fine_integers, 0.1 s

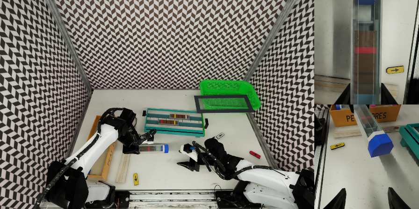R 165 -42 113, 23 85 -47, 97 -25 1, 56. L 199 169 141, -1 -35 -94, -100 -8 5, 37. Camera -129 80 883, 63 -1 -77, -1 -100 1
16475,-4183,11311,-17895,-13883,-10827,5576,19882,16911,14087,20994,-19211,3348,3661

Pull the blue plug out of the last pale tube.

16473,-4180,11314,-17868,-13889,-10845,5612,20930,14467,12928,18671,-20861,4074,2486
